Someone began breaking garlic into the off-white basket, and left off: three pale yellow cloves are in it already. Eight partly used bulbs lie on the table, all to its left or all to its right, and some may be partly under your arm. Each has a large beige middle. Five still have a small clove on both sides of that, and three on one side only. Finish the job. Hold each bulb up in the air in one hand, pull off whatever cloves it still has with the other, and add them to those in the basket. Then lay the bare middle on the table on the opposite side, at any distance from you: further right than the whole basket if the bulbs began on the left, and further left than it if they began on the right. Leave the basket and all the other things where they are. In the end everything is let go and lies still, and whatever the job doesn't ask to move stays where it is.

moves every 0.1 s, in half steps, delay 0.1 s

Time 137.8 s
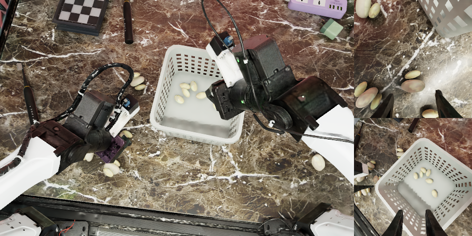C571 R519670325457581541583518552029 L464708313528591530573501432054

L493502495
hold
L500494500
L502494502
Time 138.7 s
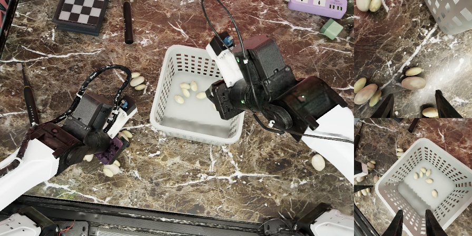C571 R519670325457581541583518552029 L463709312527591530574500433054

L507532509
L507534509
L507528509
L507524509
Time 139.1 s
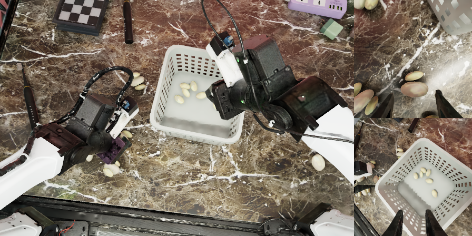C571 R519670325457581541583518552029 L463713313527591530574500433054

L507524507
L507526507
L505526505
L504520503
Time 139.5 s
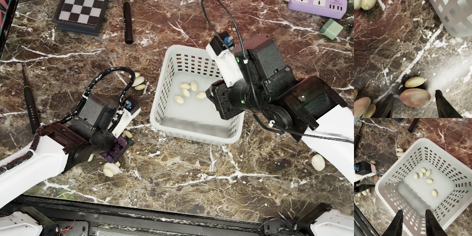C571 R519670325457581541583518552029 L464715314527591531575500433054

L502514502
L502510500
L500510498
L500512496
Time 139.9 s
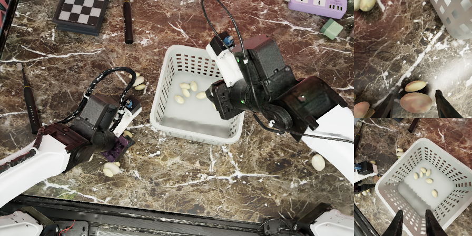C571 R519670325457581541583518552029 L465716315528591532575501433054

L500512496
L500510496
L500506498
hold
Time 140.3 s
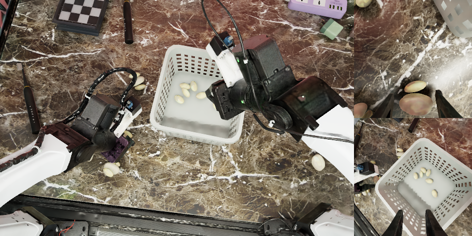C571 R519670325457581541583518552029 L464717315527591531575500433054

hold
hold
L500500500500502498460
L500500500500500498460
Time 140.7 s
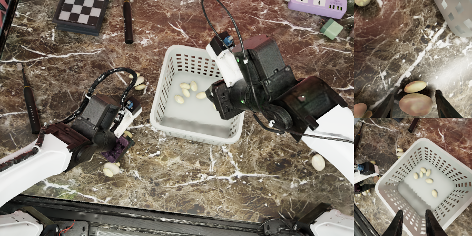C571 R519670325457581541583518552029 L464717315527591530575500433047

L500500498500500500461
L500500500500500500461
L500500500500500500461
L500484500
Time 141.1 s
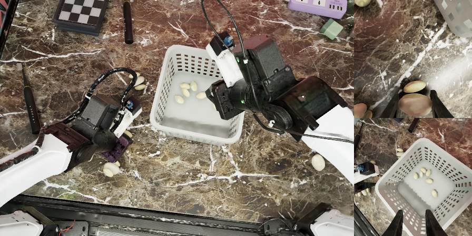C571 R519670325457581541583518552029 L464717315527591531575500433041

L500470500
L502456500509512493490
L504440501518526486490
L511432507526536479490
L512438501527542476490
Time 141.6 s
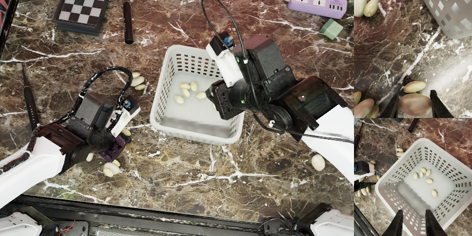C571 R519670325457581541583518552029 L464712315532589534571501430041

L520446496530544478490
L526446497533546476490
R477504491494496513500 L532440502537546475490
R456508483489490524500 L535434506541546475490
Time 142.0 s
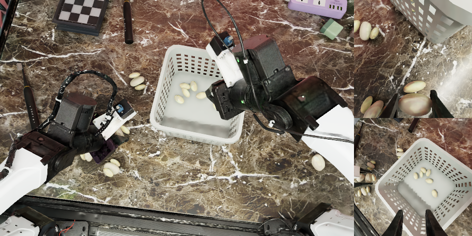C571 R519670325456580540583519553029 L465705315548579537556505417041

R437512476484486534500 L537432505543544474490
R422514471481482539500 L539432505545544474490
R413508468479480543500 L539432505547542474490
R409502467479480545500 L539430505549540474490
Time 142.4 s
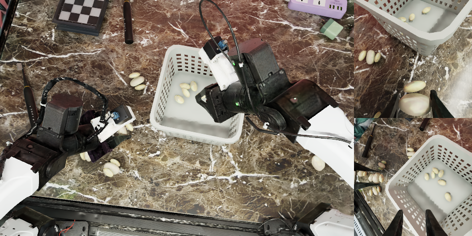C571 R512674323445577533577532555029 L468700315560569540543514411041

R411500467480480547500 L539428505553538473490
R413498466482480547500 L539426505553536473490
R433492476486484536500 L533436506543528476490
R439488477486486534500 L531438506540524479490
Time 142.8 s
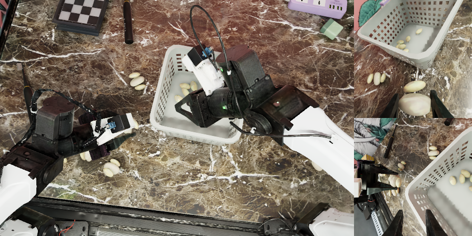C571 R501677319430568521566550556029 L472694316573554542531528409041

R445484481488486532500 L527440505538522481490
R449490476487486528500 L525444503536520481490
R457494477489486524500 L521450503532516484490
R463496480492488517500 L519454504531514486490
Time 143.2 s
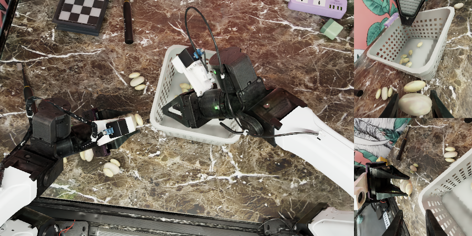C571 R494677317421560514557561556029 L475689316580543542526538411041

R468498486494492515500 L518456502529514486490
R470500490495492511500 L518458502527514487490
R472504489495492509500 L516462500525512487490
R475504491497492506500 L516464500525512489490
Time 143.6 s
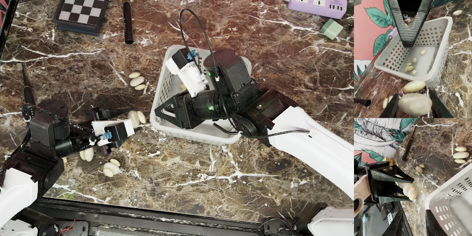C571 R491677317418557511552565556029 L476686317583535543524546415041

R477500491497494506500 L514466500523512489490
R481496490499494506500 L512470499519510492490
R485492490499496506500 L510474499513508492490
R489492491499496506500 L508478497509506495490
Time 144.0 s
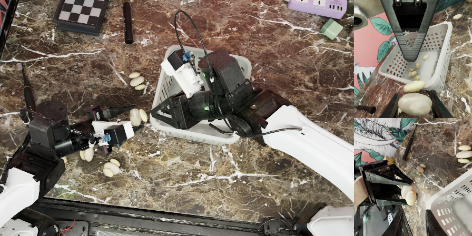C571 R489679317418556510551565556029 L477684317586529543523552418041

R491492491499496506500 L508482497507506495490
R491494491499496504500 L506484497508506497490
R493496489499496504500 L506484497508506497490
R493498491499496504500 L506486497506504497490
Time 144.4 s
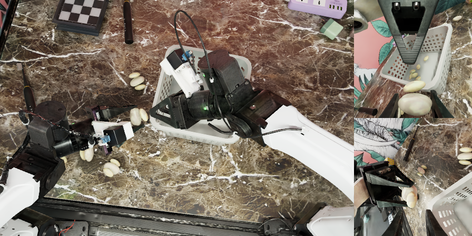C571 R488678317417555510550566556029 L478683317586528542523553418041

R497498492 L504488498
R500498496 L502492500
L500492500
L500494500
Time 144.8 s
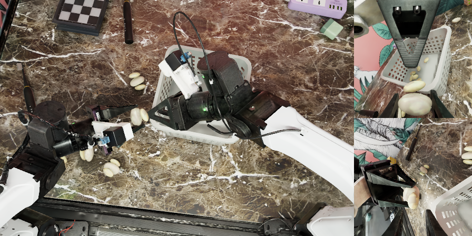C571 R487678316416554508549567556029 L478682317587526542522554419041

L500496500
L500496500
hold
hold
hold
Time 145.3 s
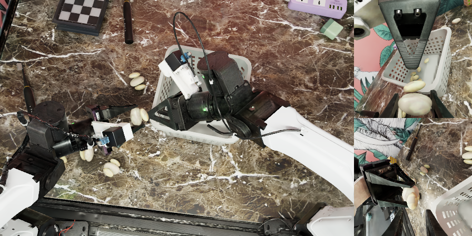C571 R487678316416554508548567556029 L478681317587526542522555419041

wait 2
R490506499498498502500
R482510500499496504500
R476514501497494506500
R474518499497494506500
R478516499497494506500
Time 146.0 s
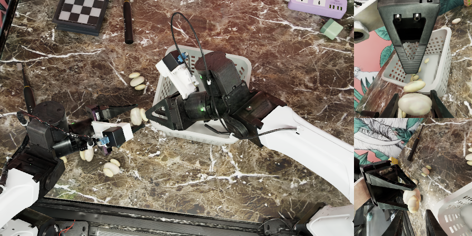C571 R485679316415552507546568557029 L478681317587526542522555419041

R478512499497496506500
R478508501497496506500
R478510501497496506500
R482510500499496504500
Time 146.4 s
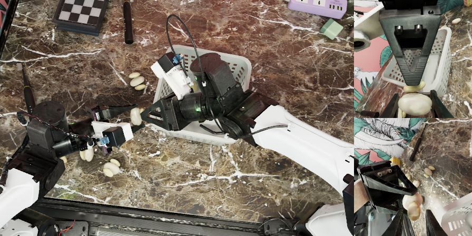C571 R482680316413550504543570557029 L478681317587526542522555419041

R488508499
R492506499
R494506499
R496508499
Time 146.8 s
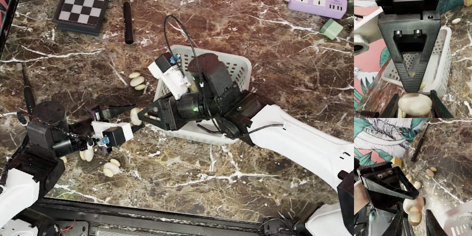C571 R481680316412548504541571557029 L478681317587526542522555419041

R496508499
R496508500
R498506500
hold
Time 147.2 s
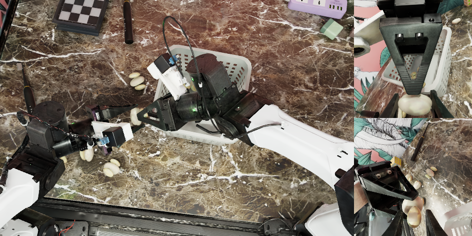C571 R481682316413548503541571557029 L478681317587526542522555419041

hold
hold
R500498500500500500471
R500498500500500500471
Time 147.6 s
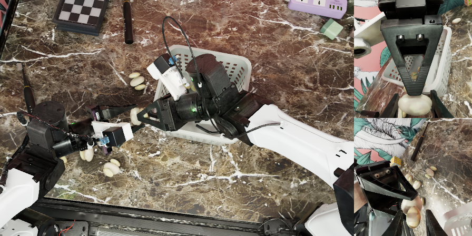C571 R481682316413549503541571557023 L478681317587526542523555419041

R500498500500500500485
R500498500500500500485
R500498500500500500485
R510492501 L496502500502510486490
R522488499 L492504501507518473490
R538482499 L490506499511526460490
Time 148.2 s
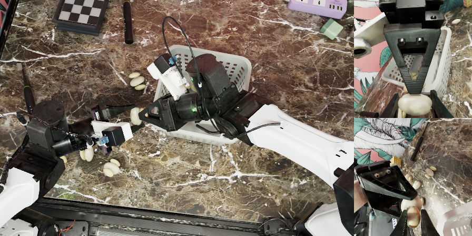C571 R481682316413549503542571556017 L478681317589523540522554419041

R552474496 L485504496513528456490
R565466492 L483498494510520465490
R570458493504496503490 L488480487513514472490
R573480505513494488490 L501456478522514481490
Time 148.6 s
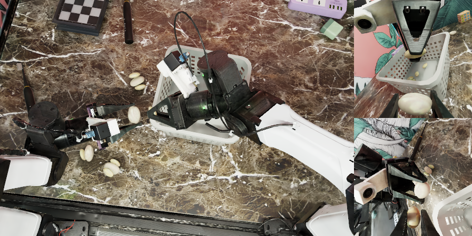C571 R487679316412548503541572556017 L476687320594508532525548416041

R581504518521492471490 L501468478519510490490
R581526534527490460490 L500488480507508495490
R575528549533488458490 L498502484
R558530541528490464490 L498508486
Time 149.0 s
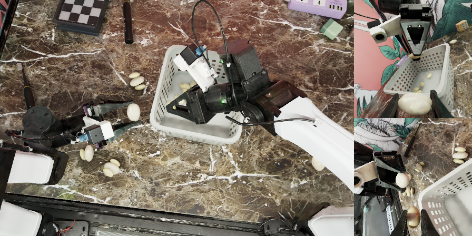C571 R498678321418557506547560565017 L477681318596499528524555420041

R553554540523490459490 L497512490
R554566542525490455490 L497510494
R545550539522492463490 L498506498
R543558537524492463490 L525498491491496507490
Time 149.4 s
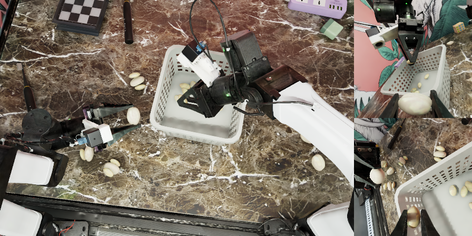C571 R503685326427568508551547572017 L476682317596499527523554419041

R539564535525490461490 L554494479482494514490
R530556533522492465490 L554492479482494514490
R526558527520490465490 L558504483478490517490
R519554524520490465490 L560520497472484520490
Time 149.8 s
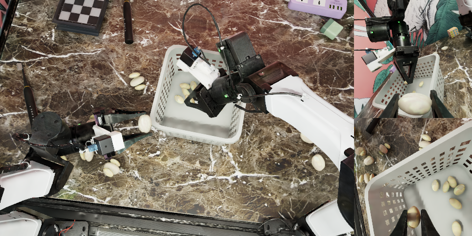C571 R507695330438578511554532578017 L484678311597502524519552417041

R515556522522488465490 L576516493470484522490
R510542517519490471490 L554504499482484516490
R508540517516494482490 L551504504482480516490
R506544517511498489490 L554508499480480519490
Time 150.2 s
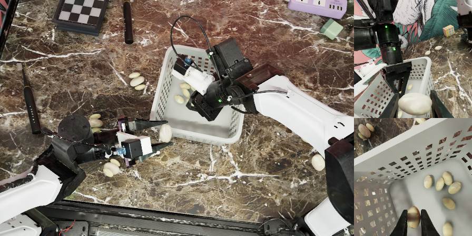C571 R508703331448585513553520582017 L495680307596513524516543411041

R506560513507500491490 L573502487480482519490
R507558505503500490490 L554494495488484514490
R508546503503500492490 L550500500486480514490
R505532505505500493490 L556510497484478516490
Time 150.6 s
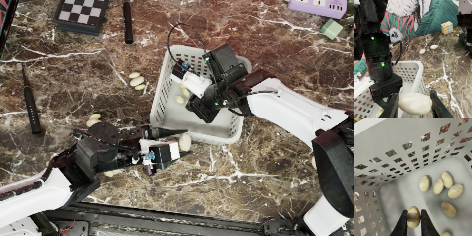C571 R508710332451586515553516583017 L505682303593524527517536408041

R505532505503500496490 L575512485482480516490
R506532501 L557508491487484512490
R510526499501500494490 L552508498487480512490
R510516499 L556510495486480514490
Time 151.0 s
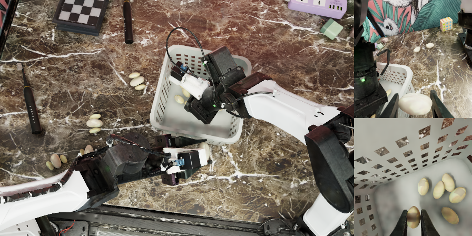C571 R507713333450585516553515583017 L515685298591533527517530406041

R510512499 L575508485484482514490
R510510499499500494490 L559504487487486510490
R512512497499500494514 L554508495487482512490
R510512497499500494514 L560512495488482514490
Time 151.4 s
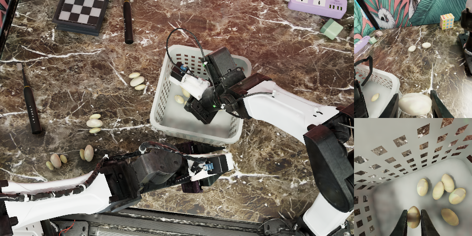C571 R507713334450585517553514583017 L526687294587541528520524405041

R509510495499500494512 L578512492486482514490
R506508497 L561508488489486511490
R505486495 L556512499487484512490
R507464495 L562516508488482514490
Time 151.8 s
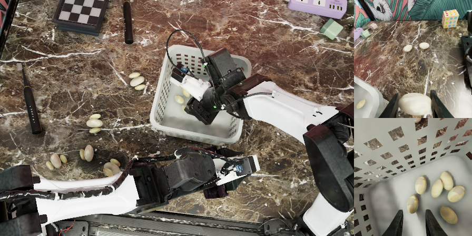C571 R508714333452586517554513583029 L536690292583548529523518405041

R505444495 L580518510486482514490
R500438502 L559514507489486511490
R499410510509502505500 L555518507488488514490
R501394510511504505500 L557518519488486516490
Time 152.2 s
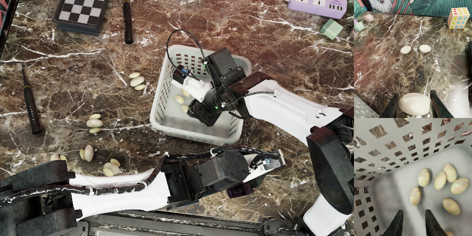C571 R510712331455588514554514583029 L547694293578555531529513405041

R505382507511506505500 L576520527486484516490
R505402505511506505500 L553518520490486515490
R510406499510510503500 L547524518488486518490
R515408492508512501500 L549528522488486520490
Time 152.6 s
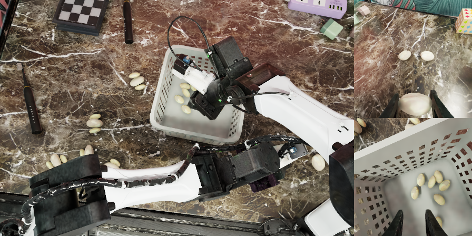C571 R511700332454587519554511583029 L558696297573561532534508406041

R517394490510514503500 L568528530486484518490
R512402497511512505500 L545526521490488517490
R517402492513514504500 L536540518488488520490
R522406485510514503500 L536546518487486522490
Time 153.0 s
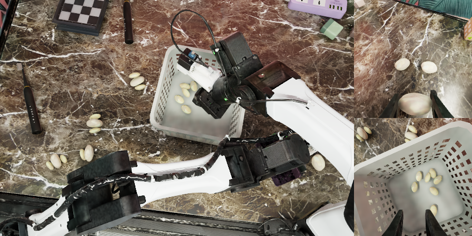C571 R513690330456587524558507581029 L569700301568566531539503408041

R526406481510514503500 L547546524488484520490
R521412487511512505500 L529544519490486519490
R519420488513514504500 L503548510491488521490
R519432488510514503500 L491544505493488521490
